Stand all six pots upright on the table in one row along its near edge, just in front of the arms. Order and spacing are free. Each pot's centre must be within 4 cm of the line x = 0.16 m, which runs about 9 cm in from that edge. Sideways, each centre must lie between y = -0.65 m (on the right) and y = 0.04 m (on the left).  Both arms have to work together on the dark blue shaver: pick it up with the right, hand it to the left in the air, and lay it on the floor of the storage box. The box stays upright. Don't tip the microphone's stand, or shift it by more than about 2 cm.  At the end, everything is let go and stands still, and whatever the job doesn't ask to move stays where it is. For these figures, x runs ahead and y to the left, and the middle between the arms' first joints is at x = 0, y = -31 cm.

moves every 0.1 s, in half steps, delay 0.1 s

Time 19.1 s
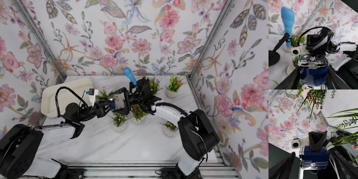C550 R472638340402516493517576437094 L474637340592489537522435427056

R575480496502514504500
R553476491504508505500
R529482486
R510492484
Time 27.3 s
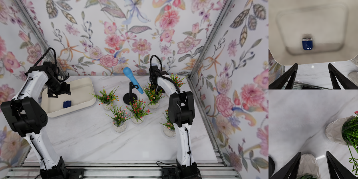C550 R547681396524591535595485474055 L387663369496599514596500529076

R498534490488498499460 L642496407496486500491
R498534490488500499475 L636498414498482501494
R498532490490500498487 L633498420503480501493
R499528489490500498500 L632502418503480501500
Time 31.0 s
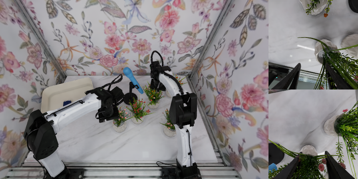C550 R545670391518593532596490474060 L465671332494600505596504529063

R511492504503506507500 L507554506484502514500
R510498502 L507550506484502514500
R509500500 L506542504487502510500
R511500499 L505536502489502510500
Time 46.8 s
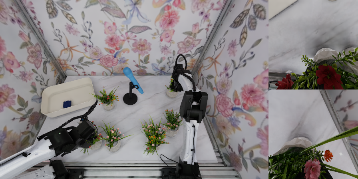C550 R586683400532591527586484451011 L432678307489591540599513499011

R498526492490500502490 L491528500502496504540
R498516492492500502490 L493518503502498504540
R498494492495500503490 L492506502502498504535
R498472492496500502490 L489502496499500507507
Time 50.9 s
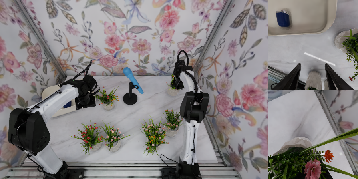C550 R586675399531591526586485451011 L426668352480597516593513535061

R442496456500490500490 L554502568507510497500
R425478449504484500490 L570496589511512495500
R406462449513472500490 L576496588513514494500
R398458448516460501490 L572498583514514496500
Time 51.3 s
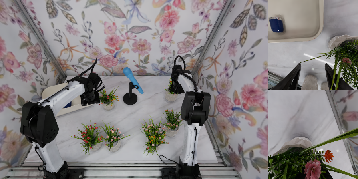C550 R580679389530593521588482456011 L432670362481597518594512532061

R392466438514446502490 L553512561505510497500
R387474429512436503490 L540524548500506500500
R372480425512428501490 L524532533495504503500
R361480424511424504490 L516536521491502504500
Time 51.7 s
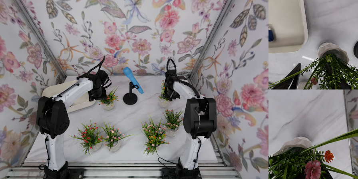C550 R564675375522593530596484479011 L439674371482596520595511529061

R348476430511422504490 L514534511491502504500
R343474434509424505490 L513530509491502504500
R342476432506424504490 L511526506493502503500
R344480427504426505490 L510522507495502503500
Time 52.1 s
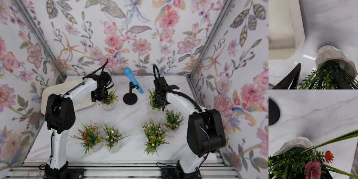C550 R542671362507592538597485518011 L440681374481597515595515528061

R353488412502424504490 L508520503495502503460
R360492400502424504490 L510518502495502503460
R380502381502422504490 L509520500495502503460
R396510368502420504490 L507516501496502502478
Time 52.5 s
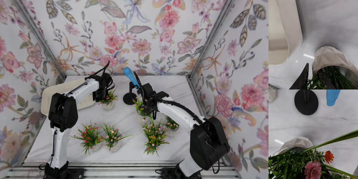C550 R519669347492592539583485554011 L441685374480597512595517527017

R425522358500426504490 L507510501498502501489
R443530354500430504490 L508512503498502501489
R462536376501452506490 L507502501498502501489
R472540398501470506490 L507492501
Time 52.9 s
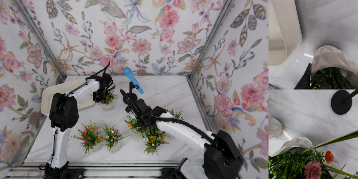C550 R509673324478592532557485581011 L441686374479597511595517526012

R479538441503486505490 L508472503502500499490
R483536473503496505490 L508450503505500497490
R485532496503502507490 L508434503508502498490
R486530504503504507490 L510422507512502497490
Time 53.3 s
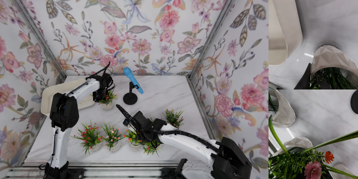C550 R507679314475592529548486587011 L440685373479597510595518526012

R487524501503502505540 L508430507512502497490
R487518501500502504540 L508438507512502497490
R489508501500500504536 L509446505512500497490
R494504496500500504508 L508446507512500497490
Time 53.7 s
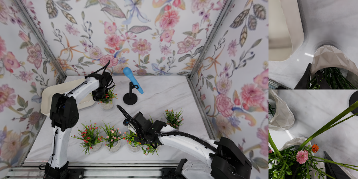C550 R506680315472591532549485586051 L440682373479597509595518526012

R496484495504500509500 L509446509514502496490
R494460496509500515500 L510446511514502496490
R494444496514500520500 L509450509514502496490
R496444495514500520500 L508462507510500498490
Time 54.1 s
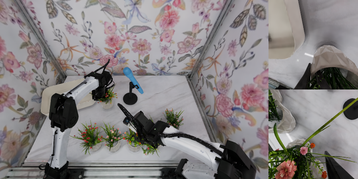C550 R505675316466587536550484585056 L441679373479597512595517526012

R505460496508500512500 L504482505
R509474496
R535492499487506495500 L497512499
R556502502477512489500 L497512499
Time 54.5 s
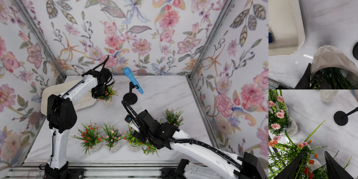C550 R505666316459581542552483584056 L442674374481597515595515526012

R590506509461524483505 L497512499
R610512504450528477505 L497512499
R626518501442528474500 L497512499
R634530493437526474500 L497512499
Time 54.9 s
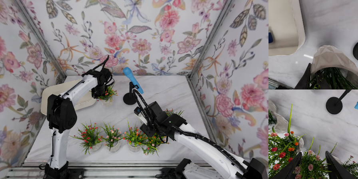C550 R520663322471588537565490575060 L442674374481597515595515526012

R610534480449512482500 L497512499
R582528473462502489500 L499512498
R538520469473492495500 L499512498
R510514473482490500500 L499510498
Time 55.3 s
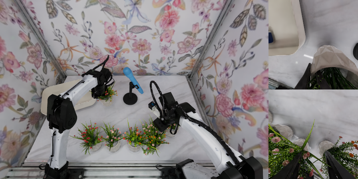C550 R538666323483596522575497566060 L442674374480597515595515526012

R497512479487490500500 L499510498
R495510485487494501500 L499510498
R496510486489494501500 L500508500
R494510487489496501500
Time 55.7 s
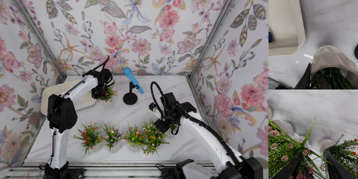C550 R539666322483597519573499569060 L441675374480597514595516527012

R496508491492498502500
R497506495494498501500
R498502496
hold
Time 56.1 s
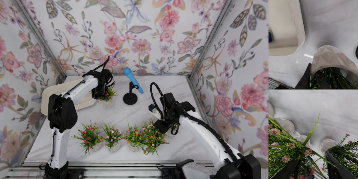C550 R538667321483597515572502570060 L441676374480597514595516527012

hold
hold
hold
R525502506500512500500 L491496486
R548504508500524500500 L484498470
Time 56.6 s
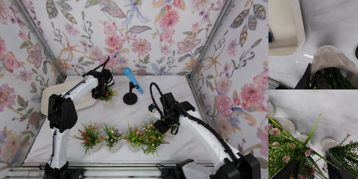C550 R539667320483597515572502570060 L441676374480597514595516527012

R567506511500532500500 L470496441
R569508505500534500500 L462474427507502497490
R551522496490524498500 L455452417514502493490
R533534491483516497500 L449450414516502492490
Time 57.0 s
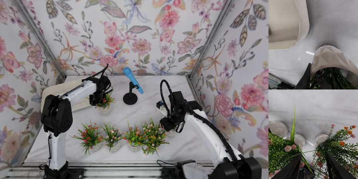C550 R548667324485597517582502557060 L437681362477597508595520526012

R516546488474508497500 L434462405514502493490
R509554487468506497500 L423476397511502495490
R506548489470504497500 L410486392509504496490
R503540492474502497500 L401486392509506496490
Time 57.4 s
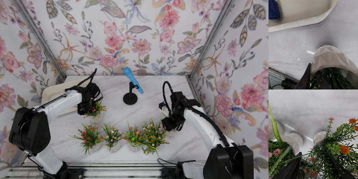C550 R551674323487599506585508552060 L424678343478597510594518528012

R501530493479502497500 L403486391509506496490
R501528493479502497500 L407488387509508496490
R502524490481502498500 L427490382506512495490
R502522490484502499500 L441494375505514496490
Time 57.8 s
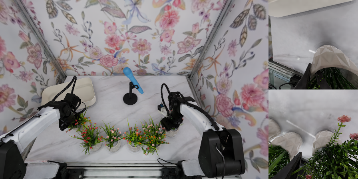C550 R551679323488599495585513551060 L407677323478597513593517532012

R502518490486502498460 L466500390502514495490
R502516490488502497460 L482508400498514496490
R502514490488502499460 L496520435496514495490
R502514490488502499479 L505530463494512496490
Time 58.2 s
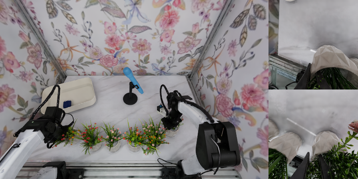C550 R551682323489599489585515550016 L399677306478596517594516531012

R502512490490500498491 L508532485496510495490
R502512490492502497493 L507532497499506494490
R502498490497502499493 L507522506504506494540
R502482490499502498493 L507512510505504496540
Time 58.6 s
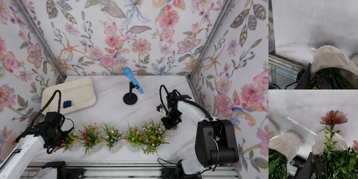C550 R551682323489599487585516550009 L399681302479597513595517528017

R503460492504502500493 L507498510505504496534
R503436492511502499493 L508492503503504496506
R503442492511502499493 L506468499500504496500
R502458490506502499493 L506446499500504496500
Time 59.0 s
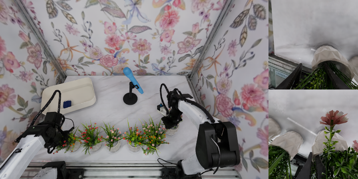C550 R551678324489599490585515550009 L399682303479597514595516528055

R503482488 L506428499
R504492485 L508428494500504496500
R504492489 L508432494496504495500
R503494492 L509430500496504495500
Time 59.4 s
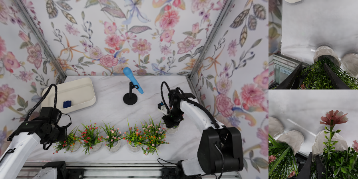C550 R551675323488599491585514550009 L399671306479596518595516528055

R502494495 L505420540513510494522
R503494496 L503412572532514492522
R502494499 L502404598549520491529
R502494499 L502394618564524490517
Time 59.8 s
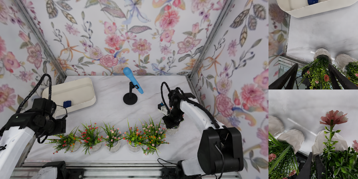C550 R551674322489599490585515550009 L398658313480594526595512528081

L505406615558524491509
L506418603548524493500
L509444571531518495500
L510464544521514497500
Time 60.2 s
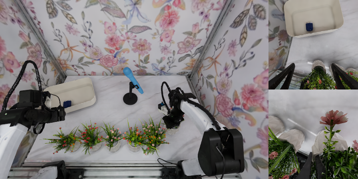C550 R551674322489599491586515550009 L397646327485586549597503524094

L511476524513512499500
L508480516510510498500
L507482514510508498500
L506482513510508498500
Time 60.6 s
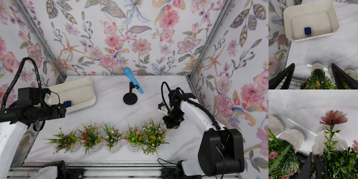C550 R552674322489599491586514550009 L397645330487585552598502521094

L505484511509506500500
L503486507506504499500
L502490504
L501494502
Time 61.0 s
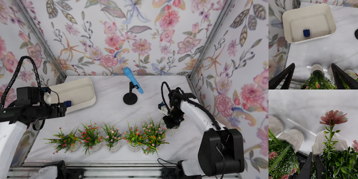C550 R552674322489599491586514550009 L398643331490583555598500518094

hold
hold
hold
R504502471
R508502441
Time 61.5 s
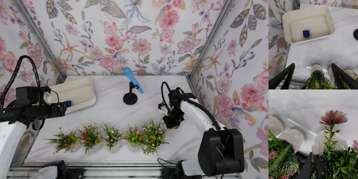C550 R552674322489599491586514550009 L398642332490583555598500518094

R514508398
R517514371
R516522378493498499493
R513528397491498500493
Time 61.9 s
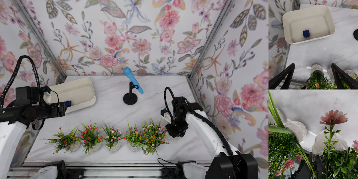C550 R553673309489599496586512549009 L398642332490583556598500518094

R509538434491498500493
R506546460491498500493
R501548479491496500493
R500546491496496500493
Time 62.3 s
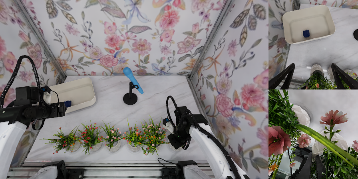C550 R555677298489599494586513549009 L398642332490583556598500518094

R501536497498496501540
R501530497498496501540
R500516496496496500537
R498506492494496501510
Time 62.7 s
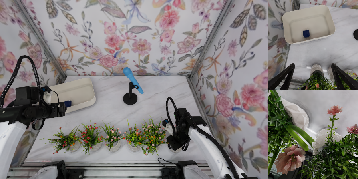C550 R555679299489599495586512549049 L398642332490583556598500518094

R499484489494496501505
R499460489494496501500
R500444491494496501500
R500440487491496500500
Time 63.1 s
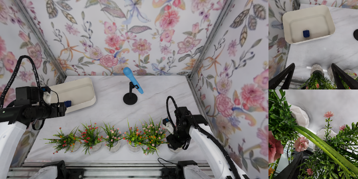C550 R555675300489599496586512549056 L398642332490583556598500518094

R499446485488498499500
R497450488487498500500
R492452515496504502511
R485456538506508504511
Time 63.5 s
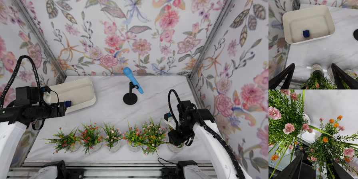C550 R555664302488599499586511549058 L398642332490583556598500518094

R480456560525518506519
R477454575537526509513
R474452585550532512519
R474444596559534512513
